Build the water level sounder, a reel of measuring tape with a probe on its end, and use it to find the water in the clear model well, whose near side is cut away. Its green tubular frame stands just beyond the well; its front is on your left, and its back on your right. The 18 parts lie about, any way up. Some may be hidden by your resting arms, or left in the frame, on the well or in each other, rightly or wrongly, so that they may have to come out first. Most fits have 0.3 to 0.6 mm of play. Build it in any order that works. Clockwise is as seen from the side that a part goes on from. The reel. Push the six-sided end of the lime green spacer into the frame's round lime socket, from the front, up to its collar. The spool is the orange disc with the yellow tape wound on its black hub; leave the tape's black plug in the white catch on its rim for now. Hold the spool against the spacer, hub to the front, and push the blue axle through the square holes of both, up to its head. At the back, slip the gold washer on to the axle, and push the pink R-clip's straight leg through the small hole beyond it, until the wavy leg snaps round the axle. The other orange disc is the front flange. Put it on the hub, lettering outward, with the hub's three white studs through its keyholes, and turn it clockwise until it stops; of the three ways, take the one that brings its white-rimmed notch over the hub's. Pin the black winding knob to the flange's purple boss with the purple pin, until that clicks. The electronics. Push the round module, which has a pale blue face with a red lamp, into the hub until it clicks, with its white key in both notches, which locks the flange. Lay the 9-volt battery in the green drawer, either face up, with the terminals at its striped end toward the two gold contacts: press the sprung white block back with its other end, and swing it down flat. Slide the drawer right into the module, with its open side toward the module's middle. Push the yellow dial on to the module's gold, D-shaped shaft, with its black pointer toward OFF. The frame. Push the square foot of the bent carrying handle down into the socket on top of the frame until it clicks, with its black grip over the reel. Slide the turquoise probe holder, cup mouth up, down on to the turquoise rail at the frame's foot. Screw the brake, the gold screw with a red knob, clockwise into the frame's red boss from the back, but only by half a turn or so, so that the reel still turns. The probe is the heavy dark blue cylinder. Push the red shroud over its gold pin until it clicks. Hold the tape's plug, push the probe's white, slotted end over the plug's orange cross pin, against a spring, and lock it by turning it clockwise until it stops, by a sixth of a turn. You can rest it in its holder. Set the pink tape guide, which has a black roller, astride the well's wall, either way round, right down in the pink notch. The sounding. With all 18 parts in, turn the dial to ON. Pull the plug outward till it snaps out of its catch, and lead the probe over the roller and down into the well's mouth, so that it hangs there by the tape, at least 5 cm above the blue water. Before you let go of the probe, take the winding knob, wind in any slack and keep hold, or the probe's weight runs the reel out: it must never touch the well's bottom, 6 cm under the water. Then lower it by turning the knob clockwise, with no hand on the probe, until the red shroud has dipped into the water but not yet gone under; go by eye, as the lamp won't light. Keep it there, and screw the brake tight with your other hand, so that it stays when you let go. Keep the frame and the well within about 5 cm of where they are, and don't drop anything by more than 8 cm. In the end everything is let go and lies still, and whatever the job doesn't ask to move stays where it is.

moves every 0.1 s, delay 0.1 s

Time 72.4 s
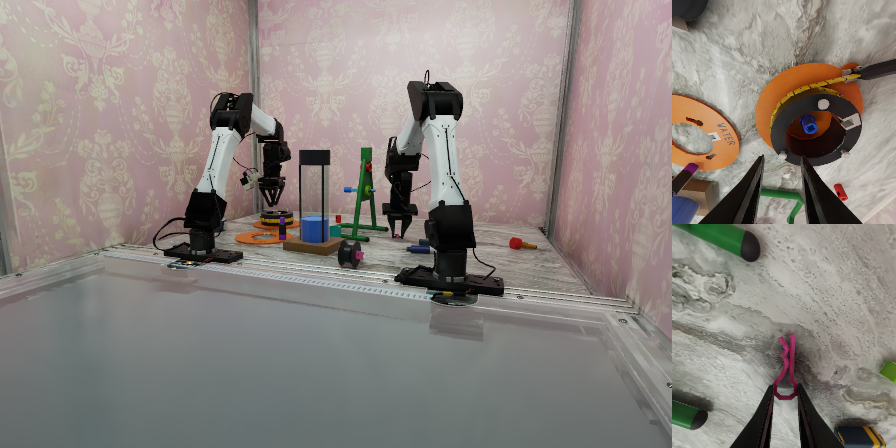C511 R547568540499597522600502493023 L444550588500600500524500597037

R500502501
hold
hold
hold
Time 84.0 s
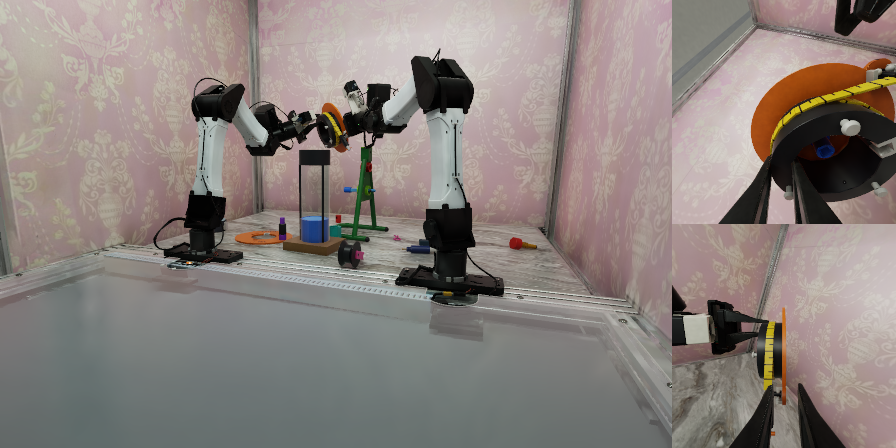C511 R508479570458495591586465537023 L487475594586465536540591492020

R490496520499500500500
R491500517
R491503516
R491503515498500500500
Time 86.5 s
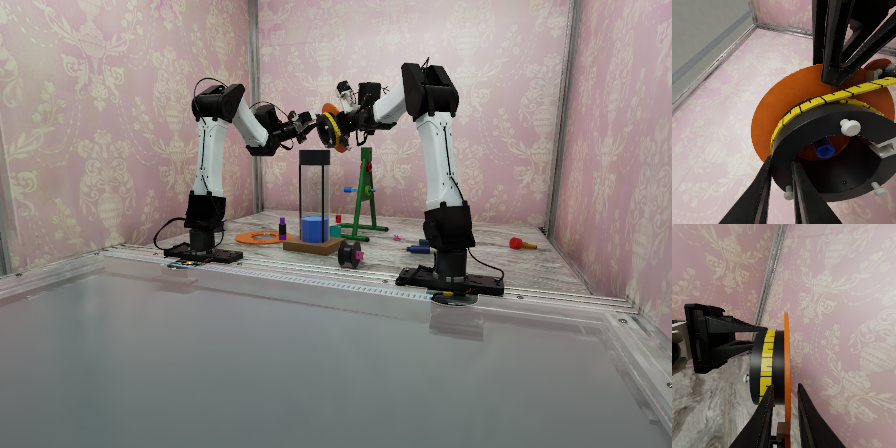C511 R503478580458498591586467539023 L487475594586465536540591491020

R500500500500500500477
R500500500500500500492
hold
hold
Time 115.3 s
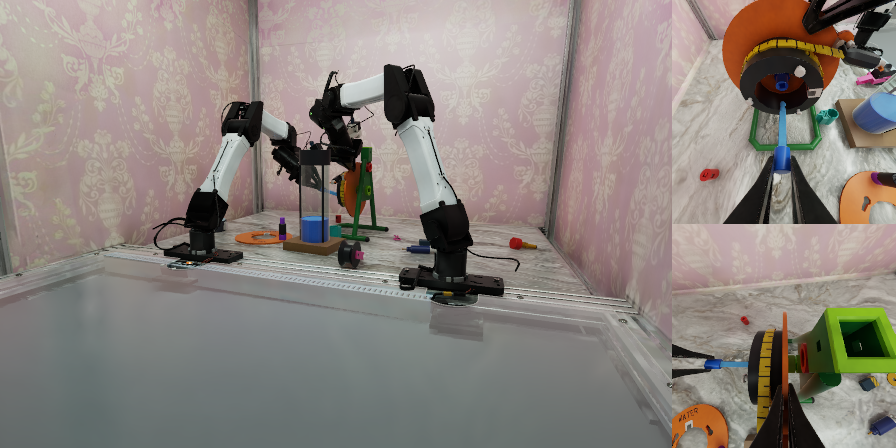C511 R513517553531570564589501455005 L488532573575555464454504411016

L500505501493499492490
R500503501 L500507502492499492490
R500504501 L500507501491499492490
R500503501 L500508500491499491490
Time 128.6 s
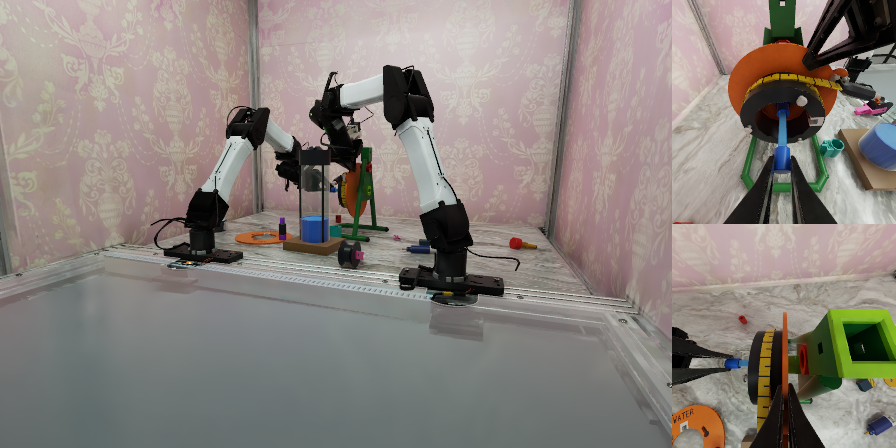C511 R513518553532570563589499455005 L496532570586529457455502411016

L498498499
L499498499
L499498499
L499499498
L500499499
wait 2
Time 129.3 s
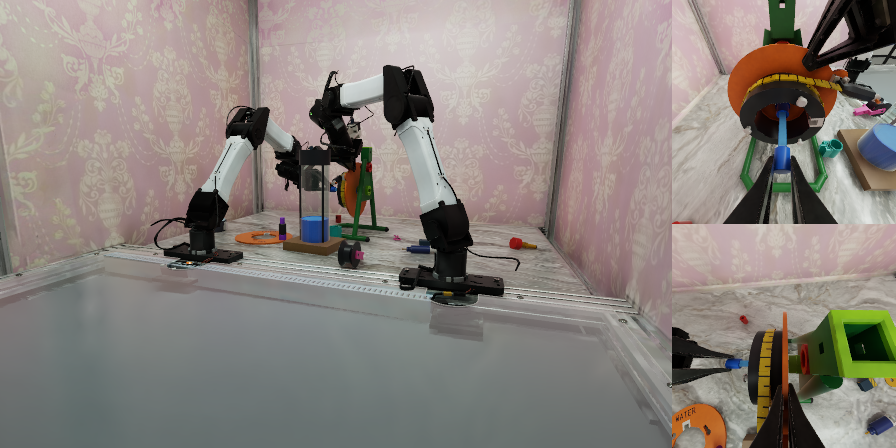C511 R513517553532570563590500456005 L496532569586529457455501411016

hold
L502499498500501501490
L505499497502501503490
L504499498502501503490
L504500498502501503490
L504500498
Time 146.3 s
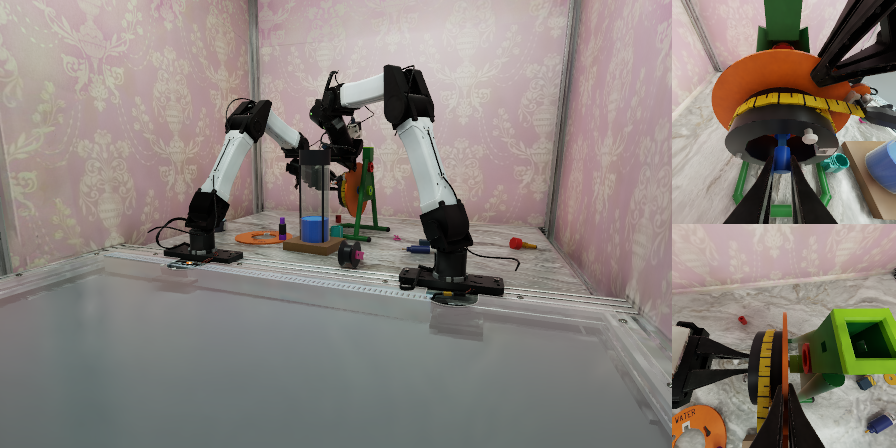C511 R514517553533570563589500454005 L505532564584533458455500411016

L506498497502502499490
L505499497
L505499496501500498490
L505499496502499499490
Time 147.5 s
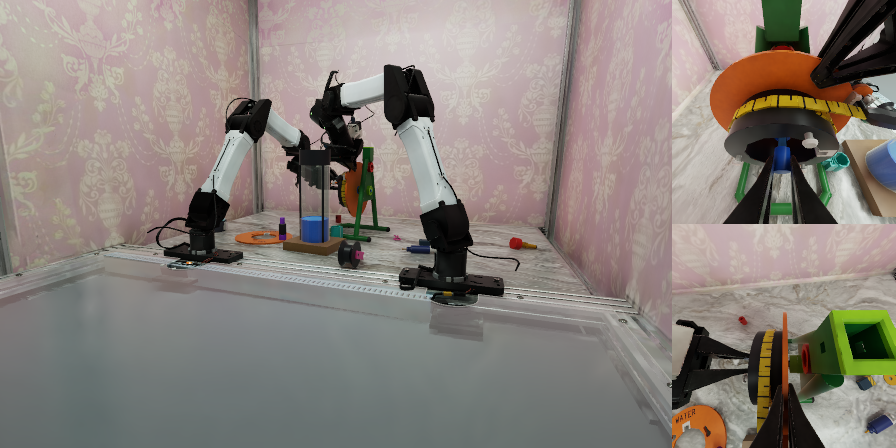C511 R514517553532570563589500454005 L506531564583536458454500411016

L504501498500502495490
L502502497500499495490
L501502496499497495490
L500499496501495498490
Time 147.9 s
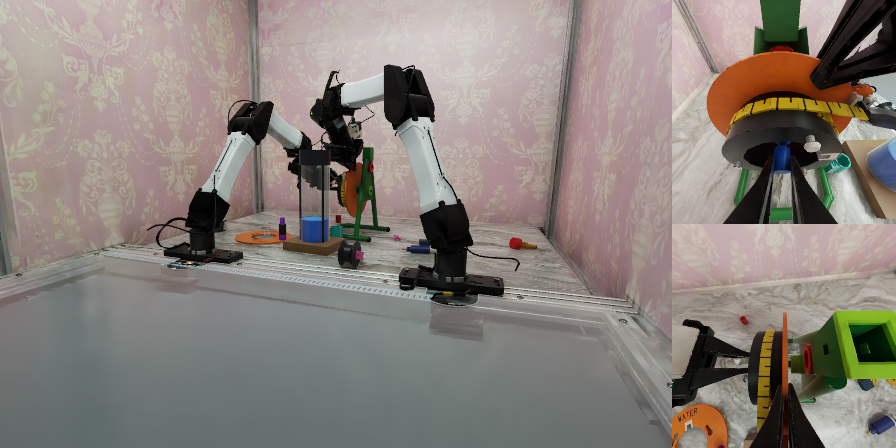C511 R513517553531571563589500455005 L507532564584533456453501412016

L500498496502495502490
L501497497502497505490
L501496498502499506490
L501497499502501505490
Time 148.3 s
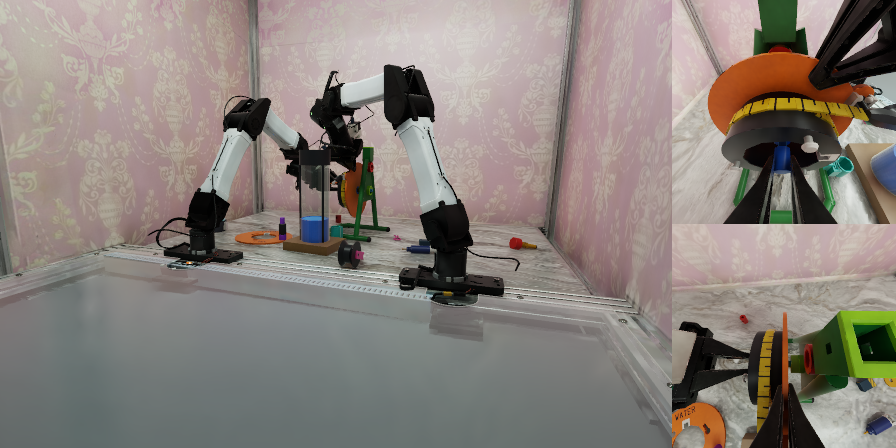C511 R513517553531571563590500456005 L506532564586532459456502410016

L501498500501502502490
R504500500
R503501499
R503501499
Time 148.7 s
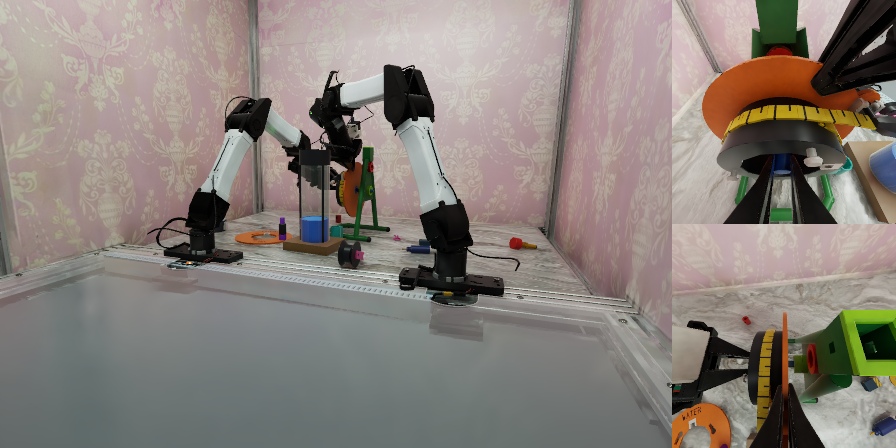C511 R512517554530570564589502455005 L507531564584535458455503411016

R503501498
R503501499
R503501499
R502501498
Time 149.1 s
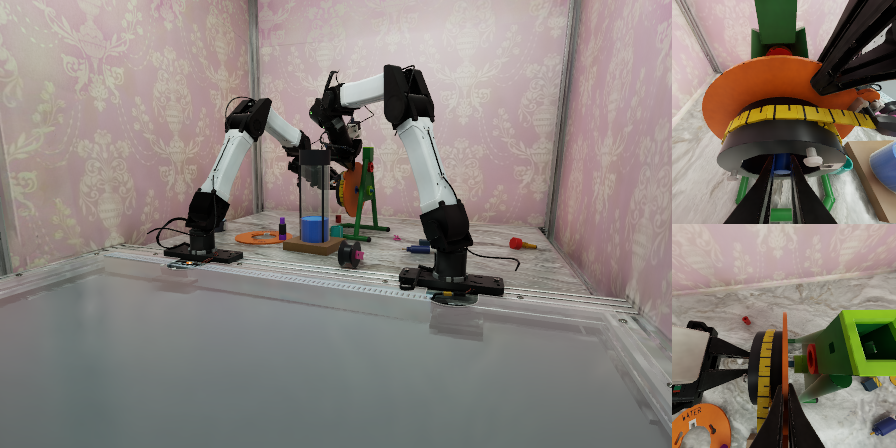C511 R512517554530570564589502455005 L507531564584535458454503411016

R502500498
R502500498
R502500499
R502500499
R502500499
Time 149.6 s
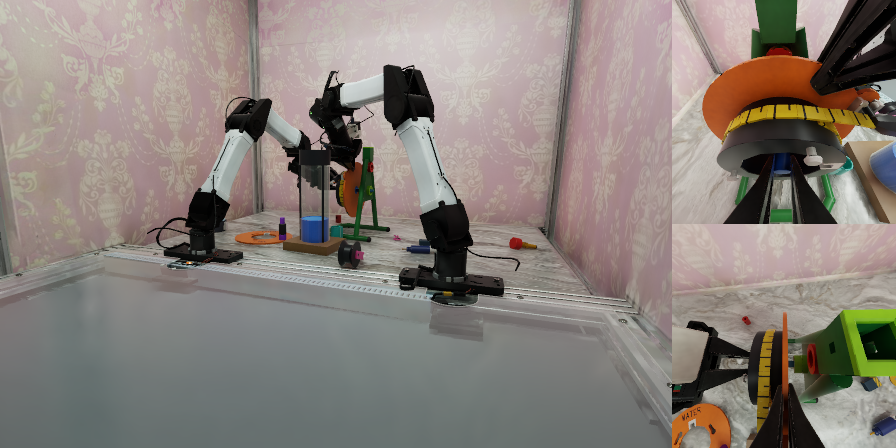C511 R512517554531570564589502455005 L507531564584534458454503411016

R502500498
R502500498
R502500498 L502501498
R502500499 L505502496498499499490
R502500499 L507503494497499498490
R502500499 L509504493
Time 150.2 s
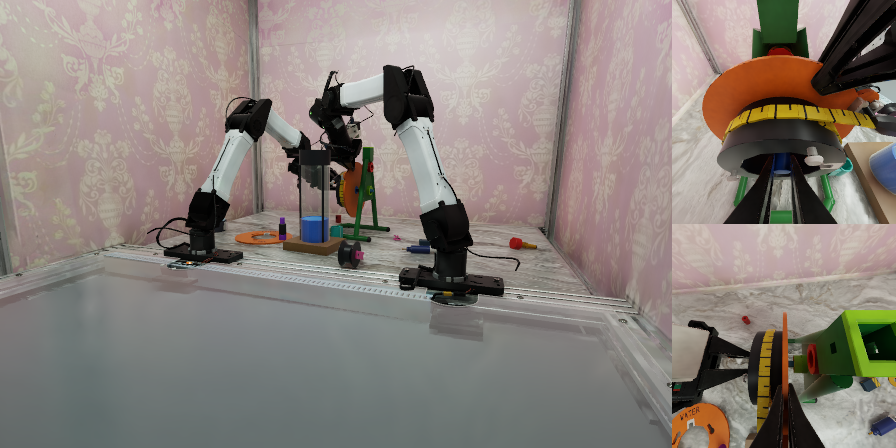C511 R512517554531570564590501456005 L507532563585532458455501411016

L508503493
L510502492501501500490
L512501490
L513501489
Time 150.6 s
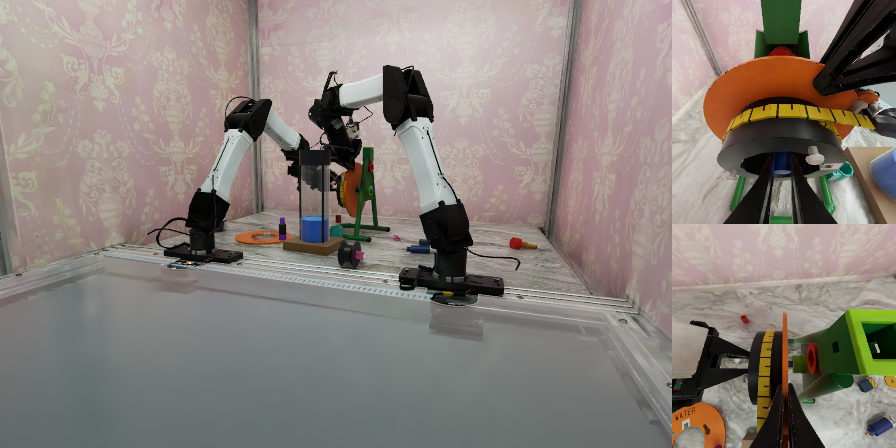C511 R513517553532570564590499456005 L507532563586530458456500410016

L513501489
L513501490
L512501490502502500490
L512501490502502500490
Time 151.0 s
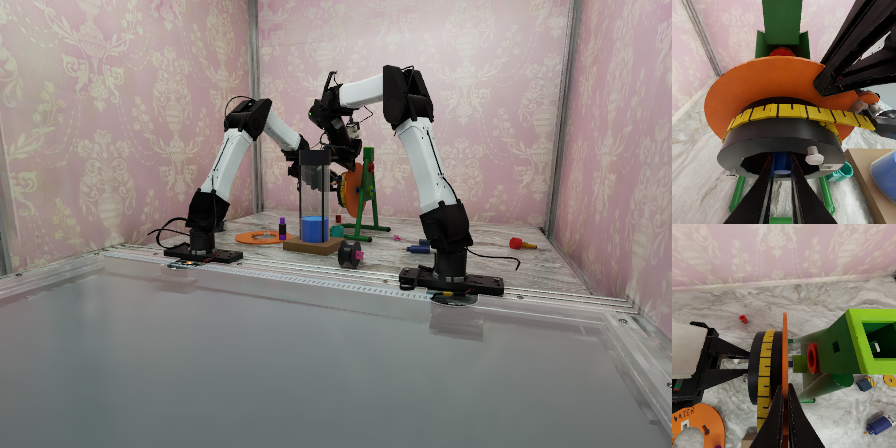C511 R513517553532570563590499456005 L508532563586529458456500410016

L511501491503502500490
L511501491503502501490
L511501491503502501490
L511501491503502501490
L511501491503502501490
L511501491503502501490
L511501491503502501490
L511501491503502501490
L511501491503502501490
L511501491503502501490
L511501491503502501490
L509502493503502501490
L508503495503501502490
L506505497503501503490
L509504495503501502490
L511503493502502502490
L512503492502502502490
L512503492503502501490
L512503492503502502490
L512503492502502502490
L512503492503502501490
L512503492503502501490
L512503492503502501490
L512503492503502501490
L512503492503502501490
L512503492503502501490
L511503492503502501490
L511503492503502501490
L511503492503502501490
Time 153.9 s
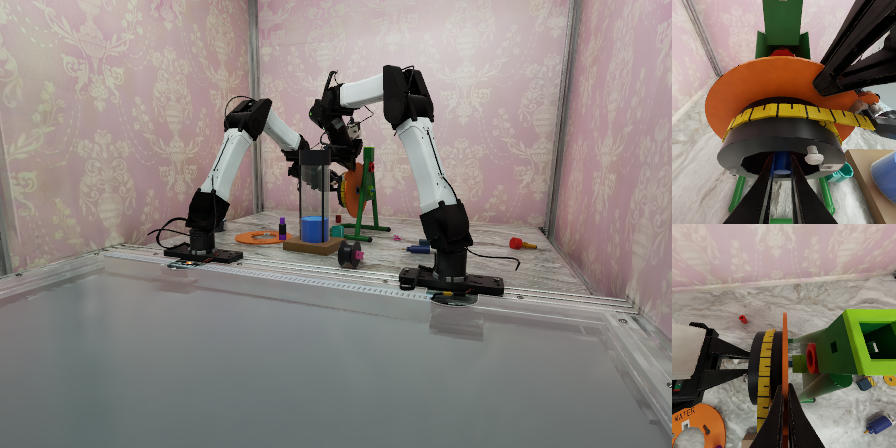C511 R513517553532571563589499455005 L508532563586529458456500410016

L511503492503502501490
L511503492503502501490
L511503492503502501490
L508504494502501503490
L505504497501500504490
L505504497501500505490
L506504496500500505490
L506504496502500504490
L506505496504500502490
L506504497504501503490
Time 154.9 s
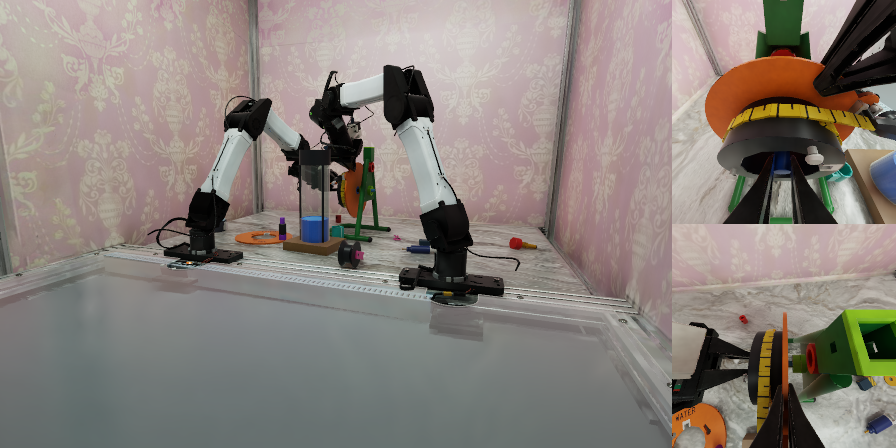C511 R513517553532571563589500455005 L508532563586529458456499410016

L506504497504501503490
L506504497504501503490
L506505497503501502490
L506506497502500501490
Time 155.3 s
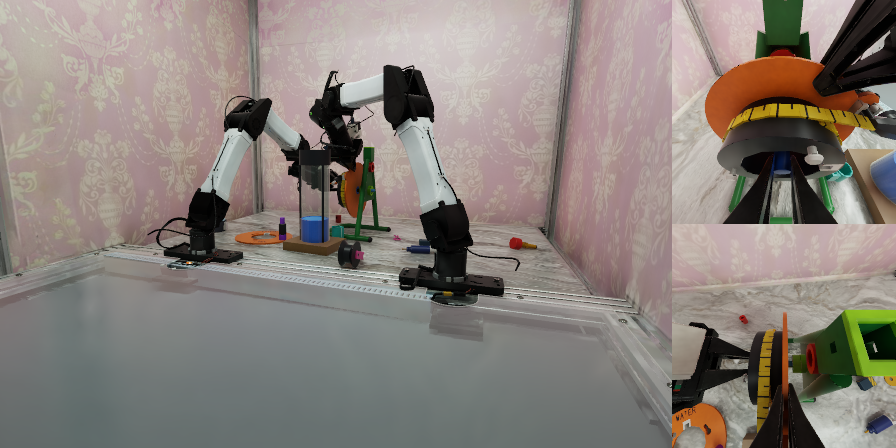C511 R513517553532571563589500455005 L508532563586529458456499410016

L506506496
L505506495503498501490
L505505495503497502490
L505504495504498504490
L505503496503499506490
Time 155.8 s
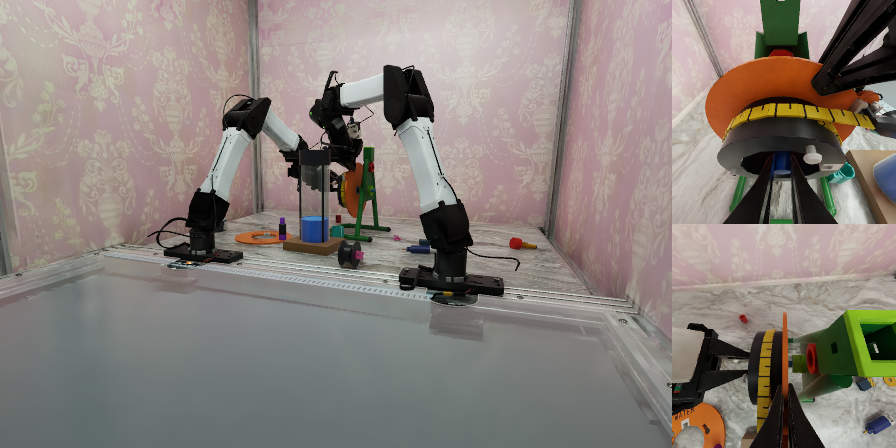C511 R513517553532571563590499456005 L508532563587528459457501410016

L506502497504501507490
L506502498504502508490
L506504498503503506490
L507505499502505503490
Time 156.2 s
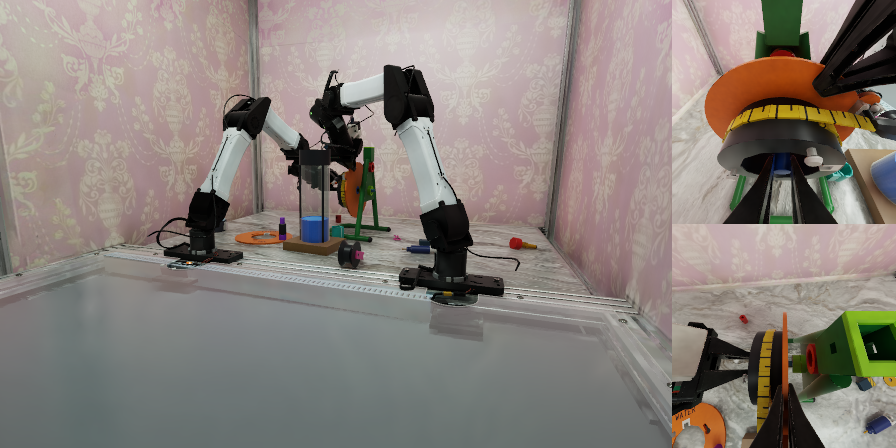C511 R513517553532571563590499456005 L508531563586531459457500410016

L506506498502503500490
L506508497501502498490
L505508496502499497490
L504507495502497498490
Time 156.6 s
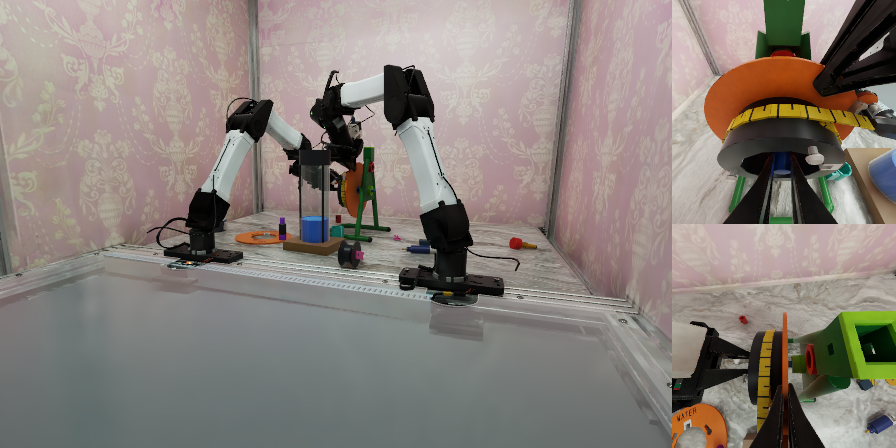C511 R514517553532571563589500455005 L508532563585529457455499411016

L504506495503496501490
L504505495503495505490
L505504495503497508490
L505502496504498509490
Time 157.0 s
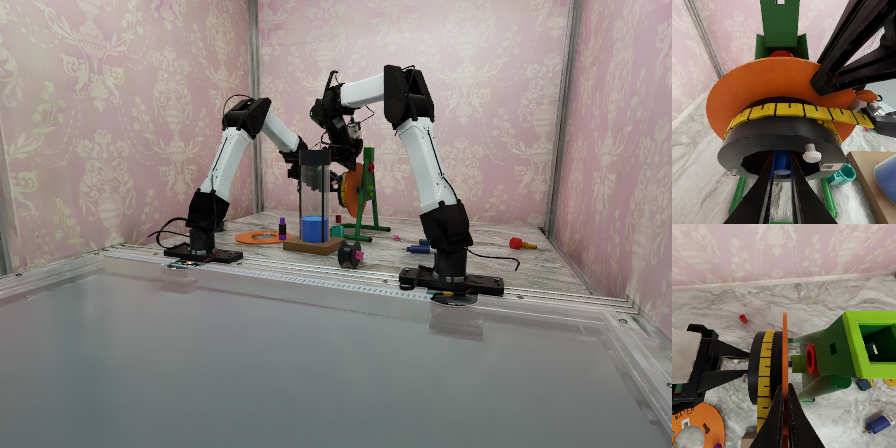C511 R513517553532571563590499456005 L508532563587526459457501410016

L505503497503500508490
L505505498503501506490
L505505497503502504490
L505506497502501503490
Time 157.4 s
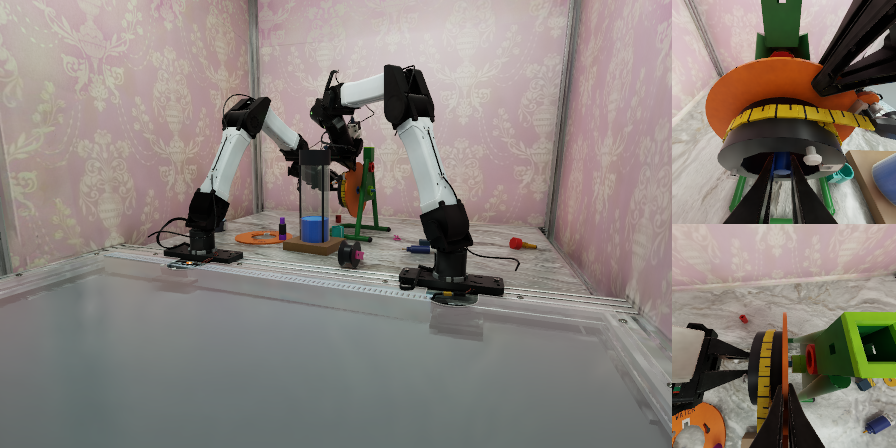C511 R513517553531571563590499456005 L508531563587529459457500410016

L505506497502501503490
L505506497502501503490
L505506497502501503490
L505506497502501503490
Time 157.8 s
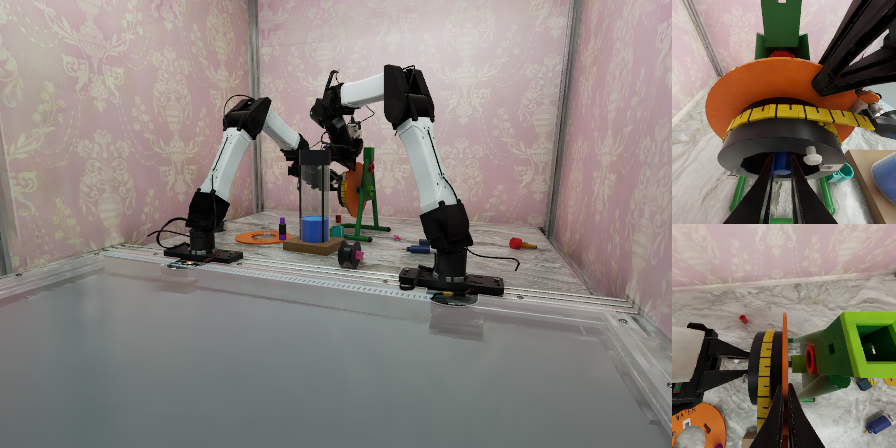C511 R513517553531571563590500456005 L508531563586529459457500410016

L505506497502500503490
L505506497502500503490
L505506497502500503490
L505506497502500503490
L505506497502500503490
L505506497502500503490
L505506497502500503490
L507504494503500504490
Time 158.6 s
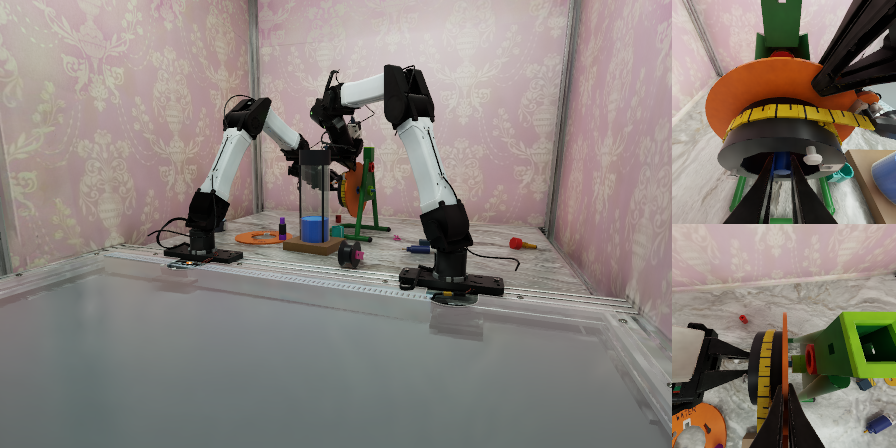C511 R513517553532571563590500456005 L508531563586529459457500410016

L509502490503499505490
L508502491502499506490
L508502491501500506490
L508502491503500505490
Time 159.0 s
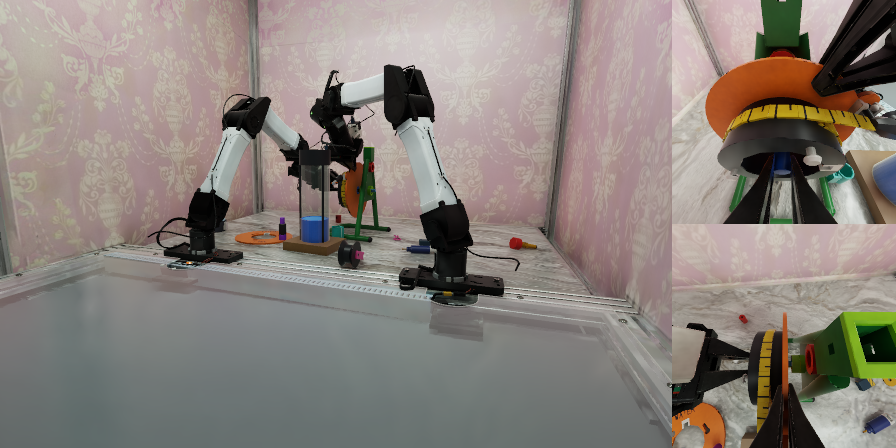C511 R514517553532571563590499456005 L508532562587530460458500409016

L508502492505500504490
L508502492505501505490
L508501493505503505490
L508502493504503504490
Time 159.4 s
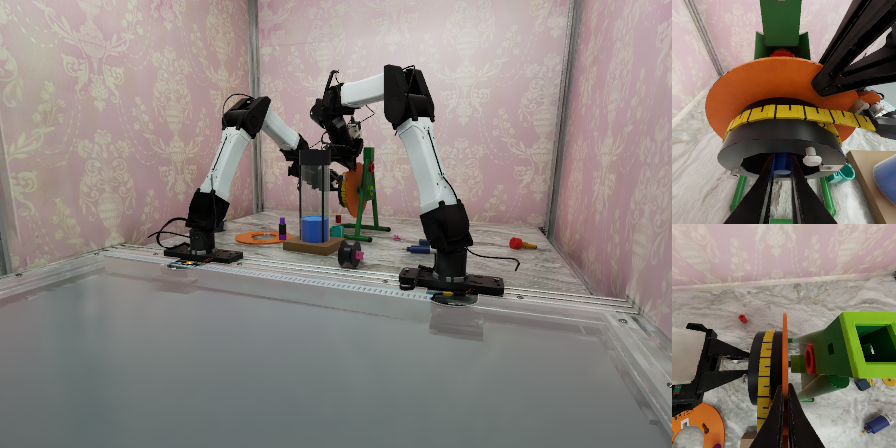C511 R514517553532571563590499456005 L509532562587530460458501409016

L508503493502503502490
L507504492501501500490
R499501502 L507504492500500499490
R499501502 L507504491501498500490
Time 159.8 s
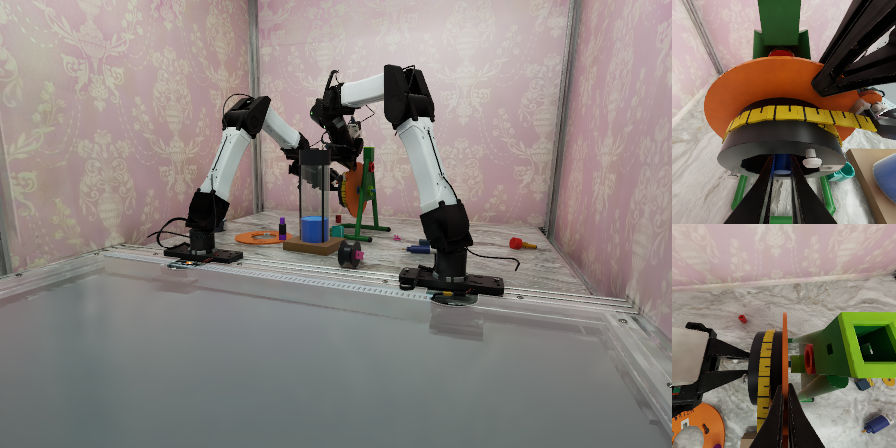C511 R514517553532571563590499456005 L509532562586531460457502410016

R499501502 L506502490501496503490
R499500502 L506501491502497505490
R499500502 L506500491502498508490
R499500502 L507500492502502509490
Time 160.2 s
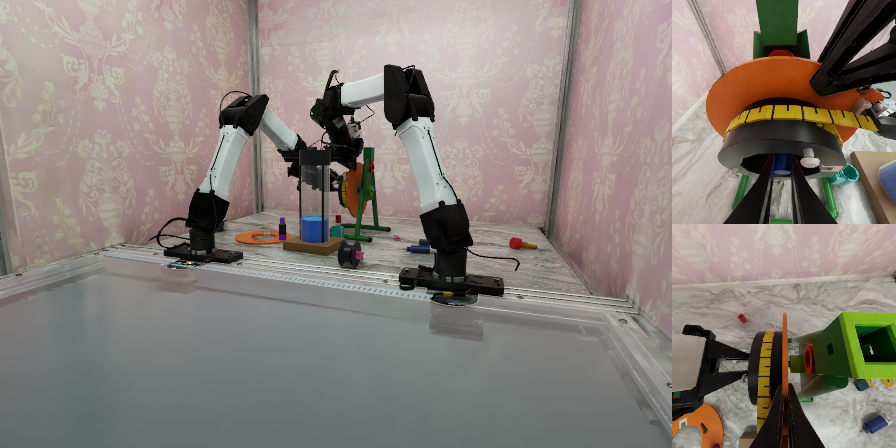C511 R514517553532571563590498456005 L509532562588531463460504408016

R499501502 L507499493503505509490
R499501502 L507500494501507506490
R499501502 L507501495500509501490
R498501502 L506503494500506496490
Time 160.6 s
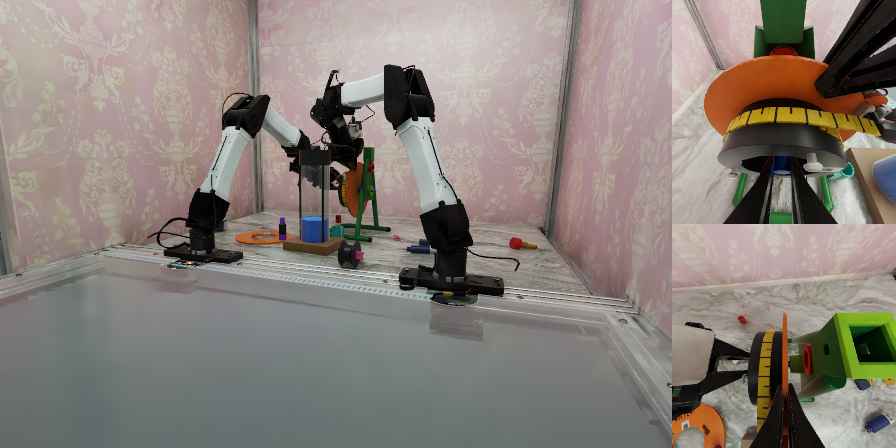C511 R514517553532571563589500455005 L509531562585536461458500409016

R498501502 L505505493499504493490
R497501502 L504505491499500493490
R497500502 L503504490499496495490
R497500502 L504503490500494500490
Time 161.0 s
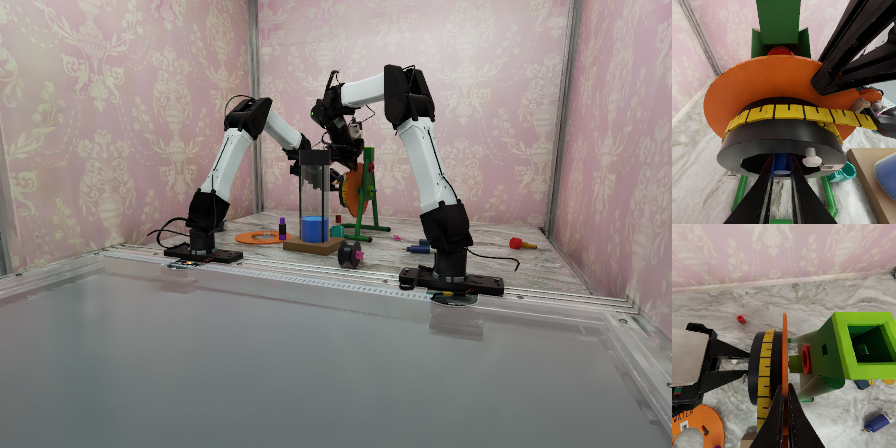C511 R514517553533571562589499455005 L509532562586531459456503410016

R497500503 L504501490500494504490
R498500503 L505500491500497508490
R498500503 L505499492501499511490
R498500503 L505500493500502508490
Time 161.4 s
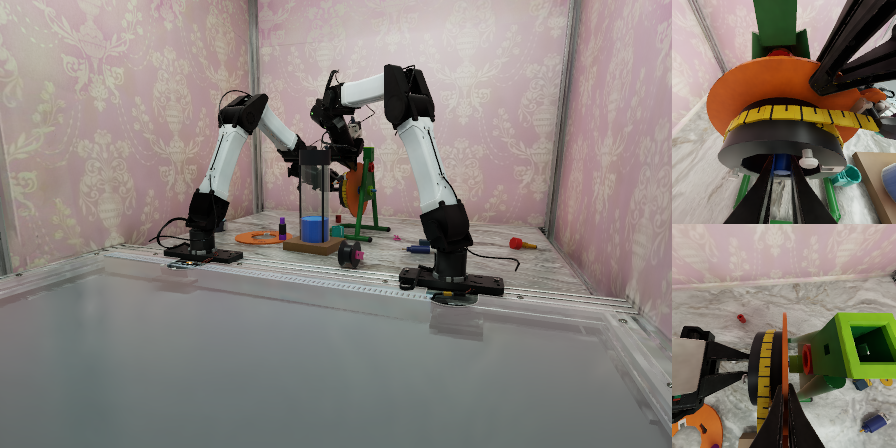C511 R514517553532571562590498456005 L509532562588531464461505408016

R498501503 L505502494499505503490
R498501503 L505502494498505500490
R498501503 L505502493498504500490
R497501503 L504502493499503499490
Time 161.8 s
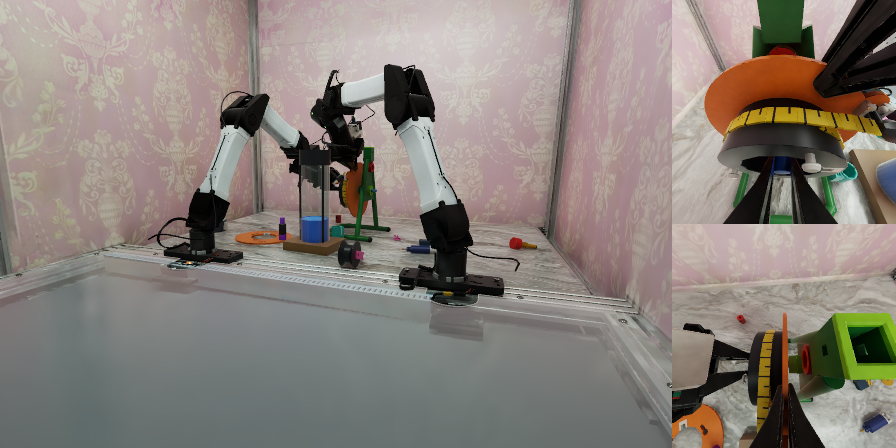C511 R514517553533571562589498455005 L509532562586535463460503409016

R497501503 L504502493499503499490
R497501503 L504502493
R497501503 L504502493
R497501503 L504502493
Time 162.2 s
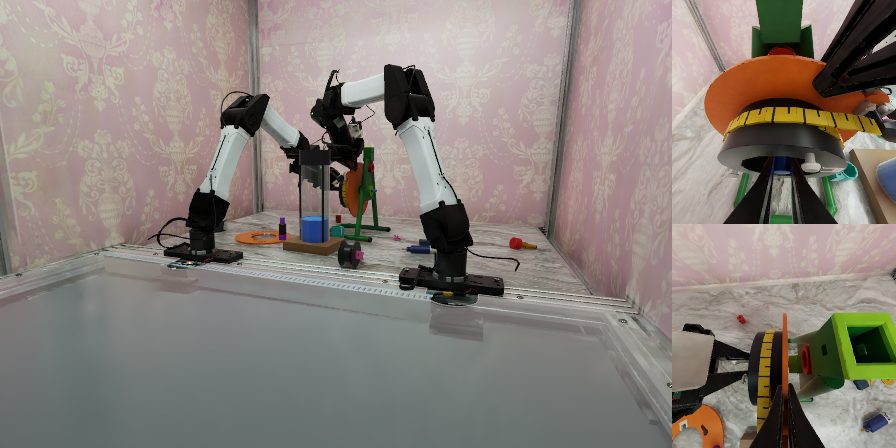C511 R514517553533571562589499455005 L509532562586535463459503409016

R497500503 L504502493498503500490
R497501503 L504502493498502500490
R497501503 L504502493
R497501503 L504502493
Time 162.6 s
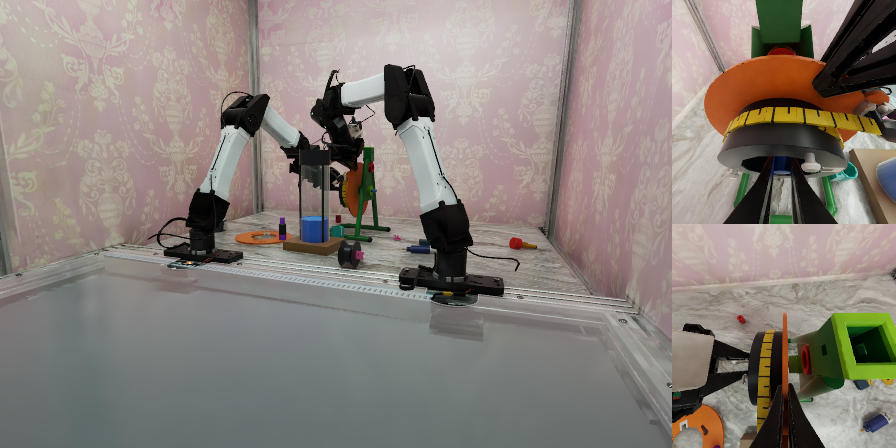C511 R514517553533571562589499455005 L509532562586535463459503409016

R497501503 L504502493
R497501503 L504502493
R497501503 L503501496
R497500503 L502500498500501500490
R497501503 L501500500
R497501503
R497500503
R497501503
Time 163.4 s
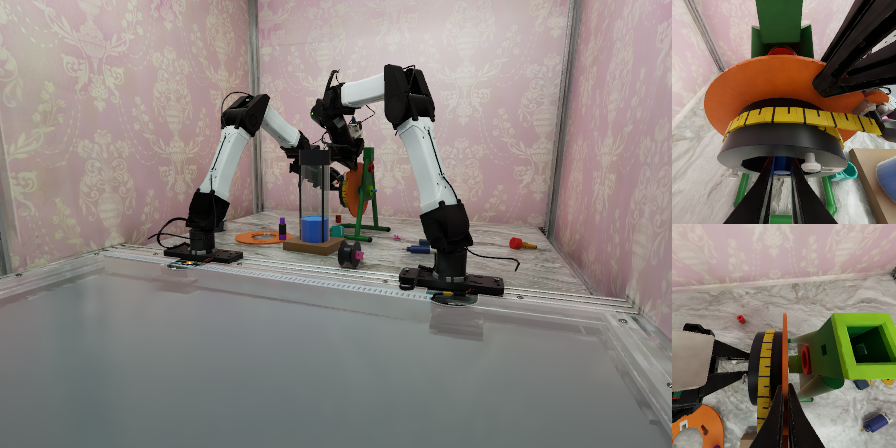C511 R514517553533571562589499455005 L509532562586536463459503409016

R497501503
R497501503
R497501503
R497501503
R497501503
R497501503
R497501503
R497501503
R497501503
R497501503
R499501501
R500501500500500500496
R500501500500500500516
R500501500500500500516
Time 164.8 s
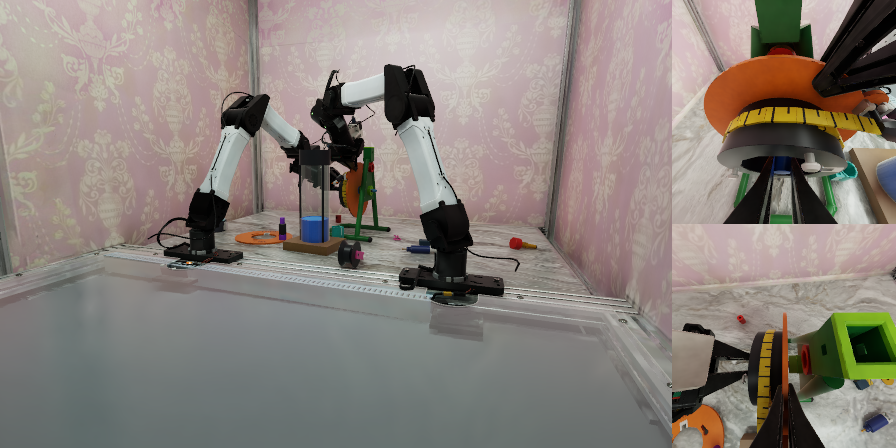C511 R514517553532571563589500455006 L509532562586536462459503409016

R501502499499500499513
R503508490493498495500
R502510487491497495500
R502511486491497495500
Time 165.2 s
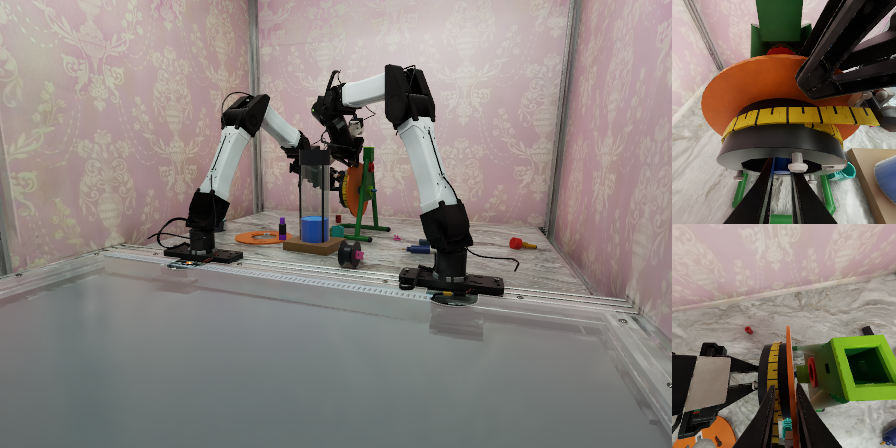C511 R514515556532567567588507452020 L509532562585536462459502409016

R502511486491497495500
R502510487491497495500
R500504482491497495500
R497497478492498496500
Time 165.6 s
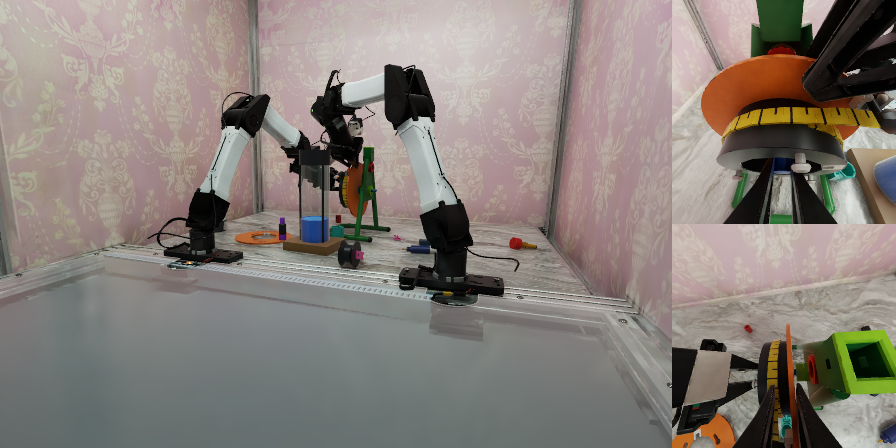C511 R513515555532568567588505453020 L509532562585536462459502409016

R498486472493499497500
R500479469494500498500
R516484467491501499500
R535490466487501499500
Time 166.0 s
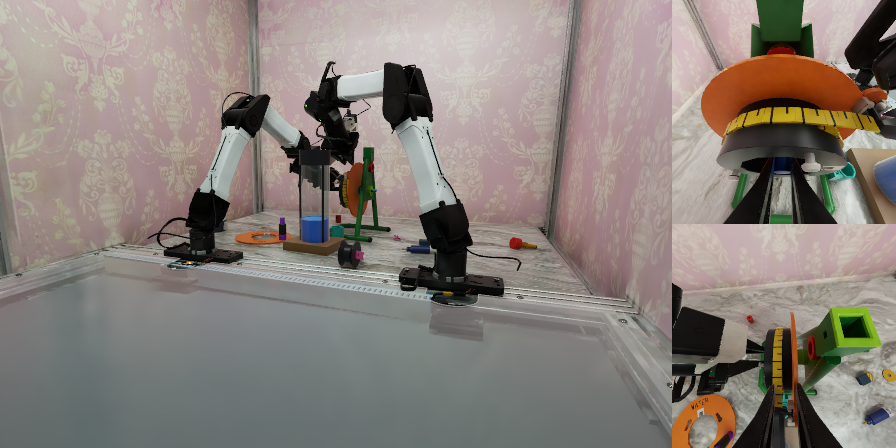C511 R509511549529570565590502457021 L509532562585536462459501409016

R546497470485503498500
R555505470483503498536
R554514469480502498536
R549520468479500497519
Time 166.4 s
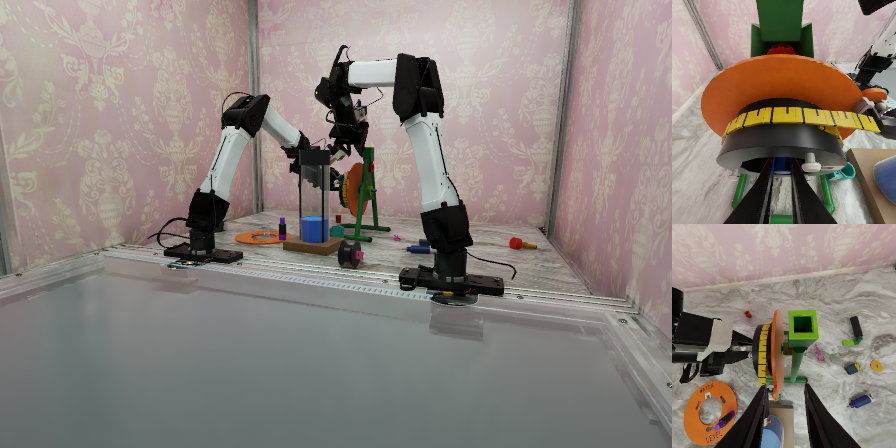C511 R516507543525576560590505457046 L509532562585536462459501409016

R548521468480500499500
R547524466480499501500
R547525465480500502500
R546527468482500504500
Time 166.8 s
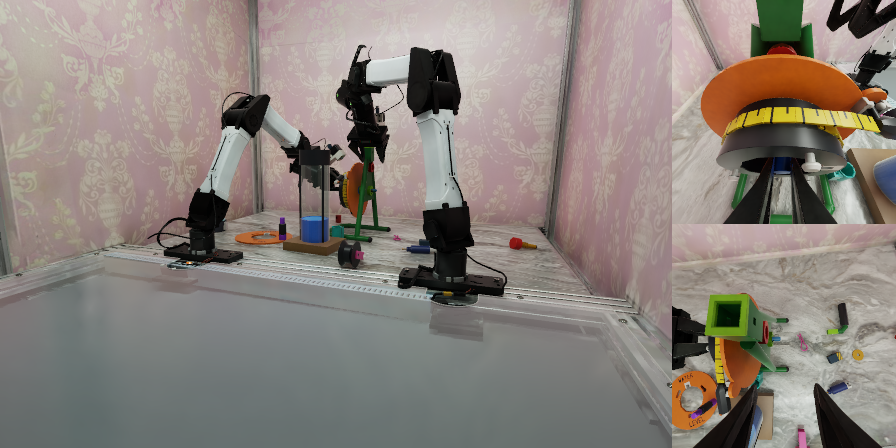C511 R530512535521585547590502456056 L509532562585536462459501409016

R544530470484499506500
R543534471484499507500
R540535476487499507500
R536535481489498507500
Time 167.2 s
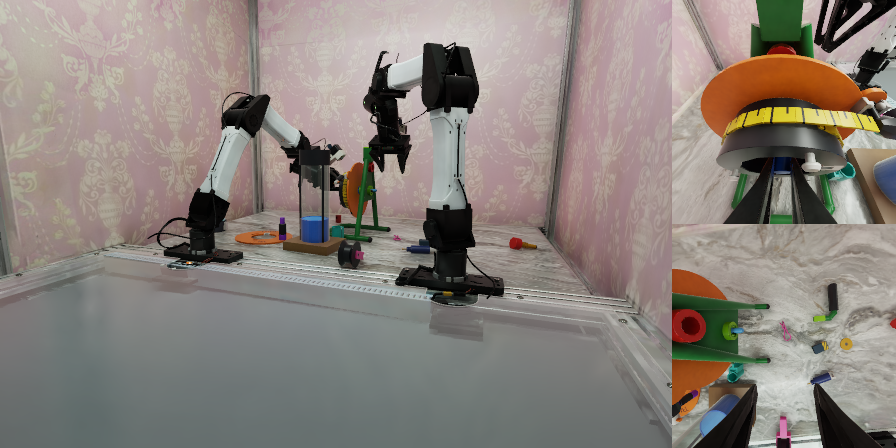C511 R542518529516591538589504454056 L509532562585536462459501409016

R535537482490497507500
R525527486492497505500
R525526486494497503500
R527527486495497503500
